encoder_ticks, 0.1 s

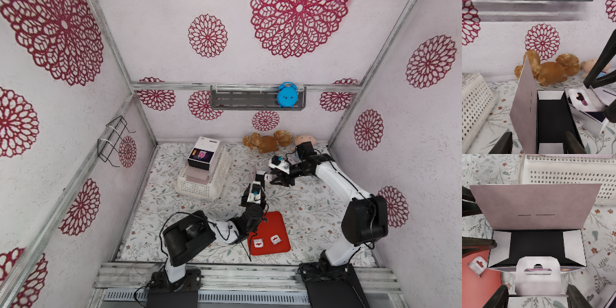R joints 8 97 80 -51 -45 -58, 355 -132 199, 17 73 -66, 97 -23 -1, 50. L joints -63 106 47 53 -50 -4, 315 -42 186, 97 -23 -6, -23 -97 -1, 44. Camera -119 87 937, 65 -3 -76, -5 -100 0
2134,3153,2956,1465,1532,1389,50,1327,3255,2583,2647,1475,1997,44

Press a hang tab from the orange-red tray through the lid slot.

2156,3164,2974,1480,1539,1427,44,1327,3255,2583,2647,1475,1997,44
